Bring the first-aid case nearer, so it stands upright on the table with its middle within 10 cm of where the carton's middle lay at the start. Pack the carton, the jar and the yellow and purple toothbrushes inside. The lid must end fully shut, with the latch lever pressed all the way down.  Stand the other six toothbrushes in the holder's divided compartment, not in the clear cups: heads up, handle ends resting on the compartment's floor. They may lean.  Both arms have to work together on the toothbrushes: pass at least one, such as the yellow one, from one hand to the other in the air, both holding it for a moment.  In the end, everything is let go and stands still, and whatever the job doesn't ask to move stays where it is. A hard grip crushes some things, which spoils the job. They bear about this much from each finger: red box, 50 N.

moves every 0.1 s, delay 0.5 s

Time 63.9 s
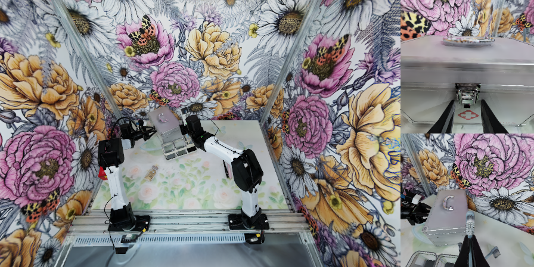C550 R477660410456528585588495547005 L419704431581512557557498418038

R500468505507500506496
R500468505507500506496
R499468505507500506496
R500471504506500506496
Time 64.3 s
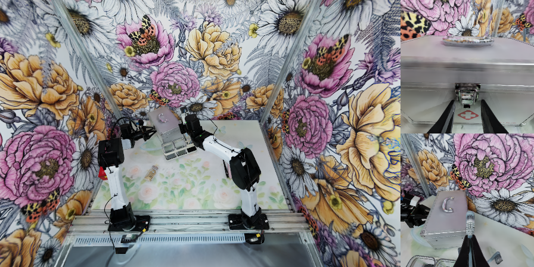C550 R475660413456528586588495547005 L420704431582512557557498418038

R500478503505500505496
R500488501503500503496
R500494500
R500496499
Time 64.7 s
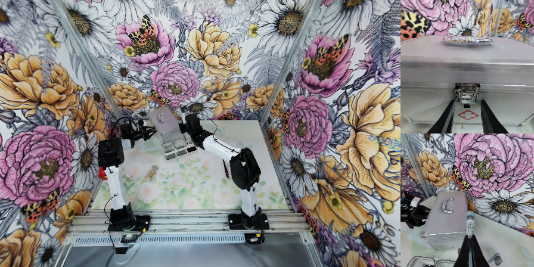C550 R476659413456527585588495547005 L420704431582512557557498418038

R500497499
R500498499
hold
hold
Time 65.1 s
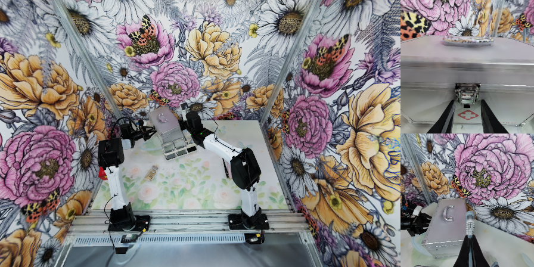C550 R475653414455521587588496547005 L420704431582512557557498418038

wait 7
R501511498 L500500500500500500462
R503525497 L500500500500500500462
R504538495 L501500500500501500478
R505547494 L501500500500500500478
R504543494 L500500500500500500478
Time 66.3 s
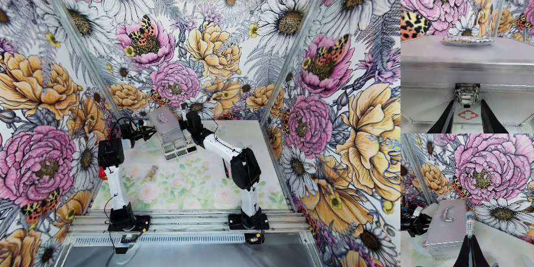C550 R475653414455520587588497547005 L420704431582512557557498418038

R504539495
R503540495 L500500499498500503490
R503545496 L499500499496500506490
R503550496 L499500499495500508490
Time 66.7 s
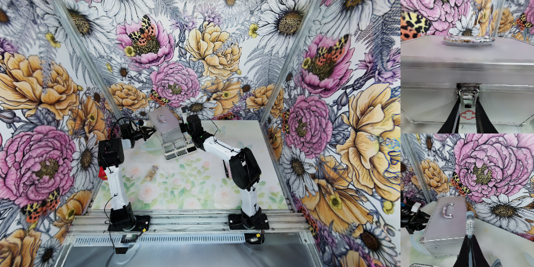C550 R476660413455521587588496547005 L419704431581512557557498418022

R503553497 L499501498494500509490
R502546497 L499501498494500508490
R502539497 L499501498494499507490
R502533497 L499500498494499507490
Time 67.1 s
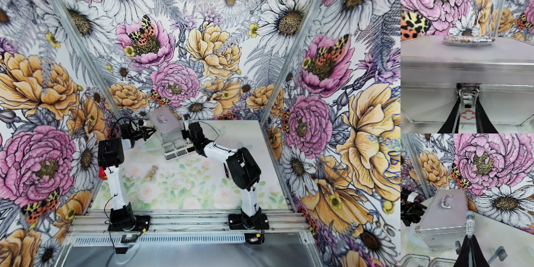C550 R478670411454519587588497547005 L419704431581513557557498418022

R503534497 L499500498495498506490
R504536497497500498496 L499500498495498505490
R504536497496500498496 L499500498495498505490
R503533497496500498496 L499499499496498504490
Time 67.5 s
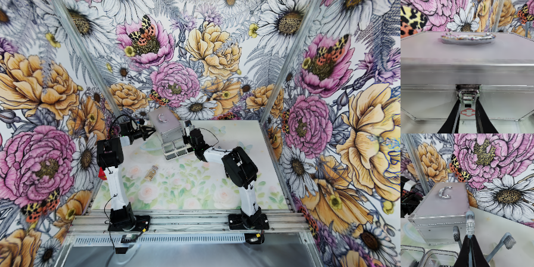C550 R478680410454519587588497547005 L419704431581520555556499417022

R502529497497500498496 L499500499494498506490
R503527497496500497496 L498500499493498508490
R503526497496500497496 L498500499491498510490
R503526497496500497496 L498500498491498511490
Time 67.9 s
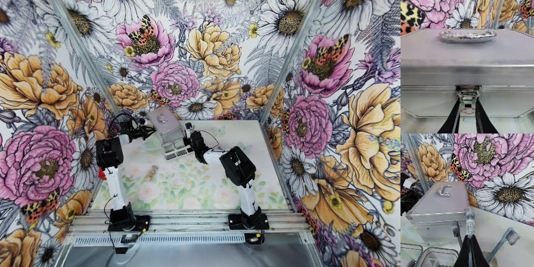C550 R478683410454517587588497547005 L419704431580525554556500417022

R502526497496500497496 L498500498490498511490
R502526497496500497496 L497500497490497512490
R502524497496501497496 L497500497488497514490
R502516498497501498496 L496500496487498517490
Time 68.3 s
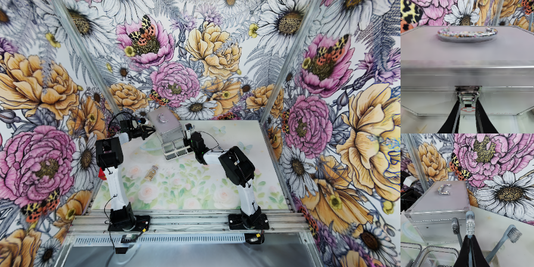C550 R478685410454516587588497547005 L419704430579530553556500417022

R501506499 L495499496486498519490
L494499495485498519490
L494502495485499519490
L493505494484499520490
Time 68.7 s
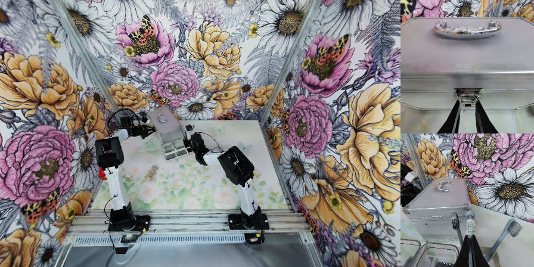C550 R479688410454518587588497547005 L418704430576541551556500417022

L493509494488499515490
L493512493491498510490
L493514493494498506490
L495511497496499504490
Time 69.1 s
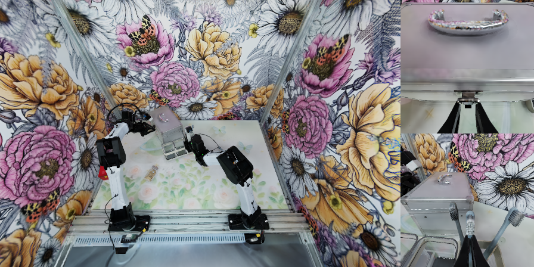C550 R479691409454520587588497547005 L418702430566559546557500418022

L497509498497499503490
L498507499
L499504501
L500504501
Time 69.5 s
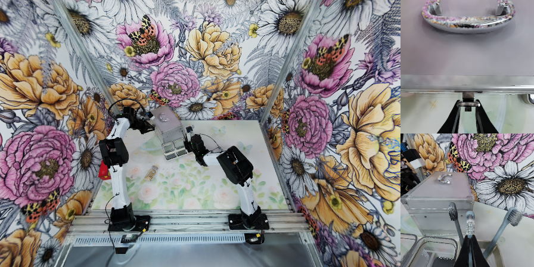C550 R479691409455520587588497547005 L418701430558570540557500418022

L500504501
L500504501
L500503501
L500503501
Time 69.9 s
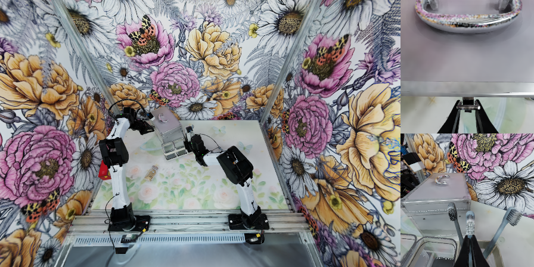C550 R480691409455520587588497547005 L417703429556573539557500418022

L500503501
L500503500
L500502500
hold
hold
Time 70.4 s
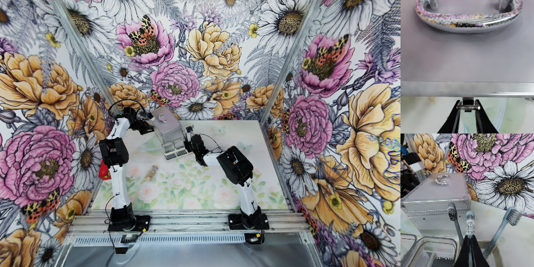C550 R480691409455520587588497547005 L417703429556573539557500418022

hold
hold
hold
hold
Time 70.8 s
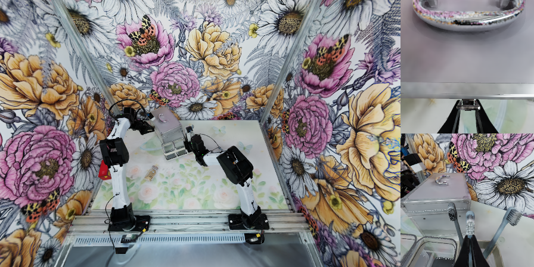C550 R480691409455520587588497547005 L417703429556573539557500418022

R500500500500499500514 L499500500499500499514
R500499500500499500514 L499500500499500499512
R499500500500499500512 L499500500500500499511
L500497500
L501493501504502500500
L502493501504502500500
R506497486 L502491502504502500500
R513495473 L501489502504502500500
R513492474 L501489502504502500500
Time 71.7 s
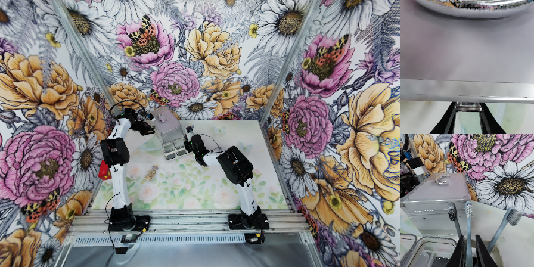C550 R480691409455520587588497547018 L417706429556575536558496419033

R514477473503500502500 L495485498504501500500
R514470471504500503500 L489482494503501500500
R519475467502500502500 L486481490
R524483477496499497500 L488469490503500496500
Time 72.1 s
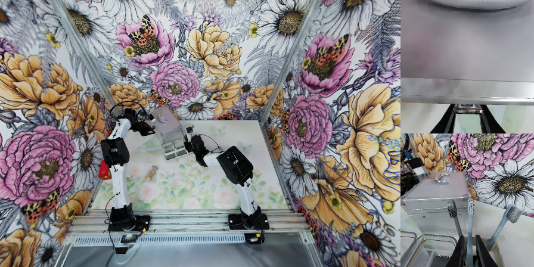C550 R481694408455522587588496547018 L417707428556575536558496419033

R528492488490498493500 L492460489504500493500
R523499494489498492500 L498464490503500493500
R524509497487497490500 L509461493504500491500
R521514498485496489500 L518460496504500490500
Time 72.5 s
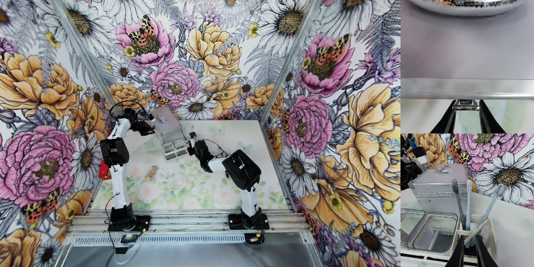C550 R487694398455526585588496548018 L416705428556574537557499418033

R519512499485495489500 L521462499503500489500
R520504501486495489500 L530467505503500490500
R520500501487494489500 L540473509503500490500
R519500499487494490500 L544475511504500492500
